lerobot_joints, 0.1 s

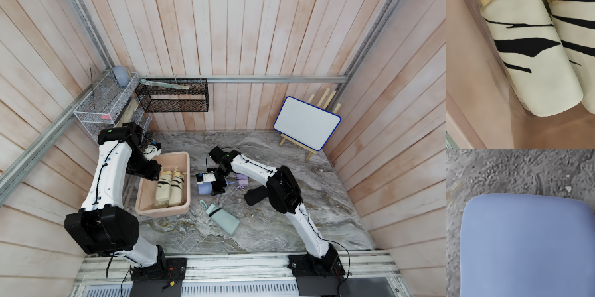R joints 43 142 120 -52 -27 -60, 338 118 22, -15 50 -85, 96 28 -1, 84. L joints 10 95 99 -91 0 28, 294 354 214, 6 1 -100, -31 -95 -3, 65. Camera -49 62 800, 63 -1 -77, -2 -100 0
{"right_j1.pos": 43.3, "right_j2.pos": 142.5, "right_j3.pos": 119.5, "right_j4.pos": -51.9, "right_j5.pos": -27.4, "right_j6.pos": -59.6, "right_grip.pos": 99, "left_j1.pos": 10.2, "left_j2.pos": 94.6, "left_j3.pos": 99.3, "left_j4.pos": -90.7, "left_j5.pos": 0.4, "left_j6.pos": 27.7, "left_grip.pos": 77}

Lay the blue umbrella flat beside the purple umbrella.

{"right_j1.pos": 43.5, "right_j2.pos": 142.9, "right_j3.pos": 119.3, "right_j4.pos": -51.6, "right_j5.pos": -27.0, "right_j6.pos": -59.3, "right_grip.pos": 100, "left_j1.pos": 10.2, "left_j2.pos": 94.6, "left_j3.pos": 99.3, "left_j4.pos": -90.7, "left_j5.pos": 0.4, "left_j6.pos": 27.7, "left_grip.pos": 76}
